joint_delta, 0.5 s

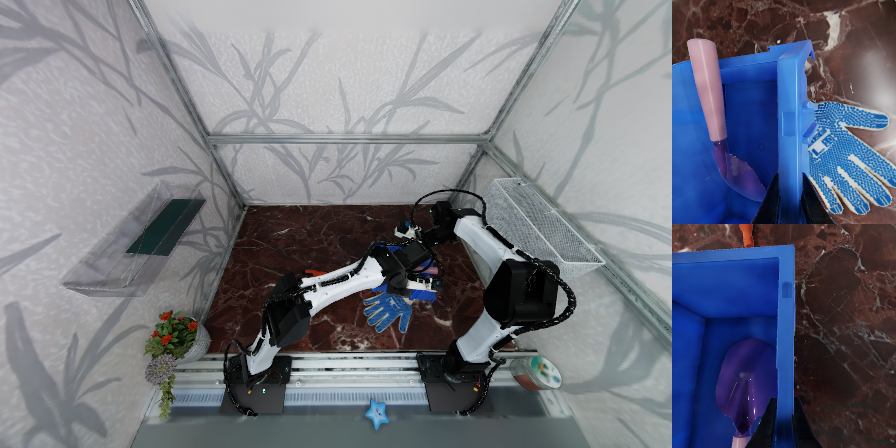R joints 1 103 85 -67 -37 -72, 352 -196 151, 7 61 -79, 97 -24 -10, 10. L joints -64 120 110 -51 5 42, 219 -169 151, 14 -46 -88, -94 23 -27, 11. Camera -45 62 789, 64 0 -77, -1 -100 0

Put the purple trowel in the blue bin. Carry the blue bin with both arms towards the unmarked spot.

R500500501493496510490 L500500491506499503534
